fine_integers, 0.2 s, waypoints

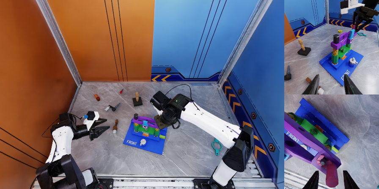R 256 -50 188, 23 10 -97, 43 -90 1, 38. L 245 244 205, 45 -86 -25, -88 -47 0, 44. Camera -135 49 872, 66 1 -75, 1 -100 -1
25601,-4960,18846,-29968,-6788,-3881,3835,24487,24397,20493,17819,-10770,13840,4362

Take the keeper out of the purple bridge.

25258,-5219,19931,-29903,-6904,-3921,3830,24468,24382,20490,17806,-10759,13840,4352
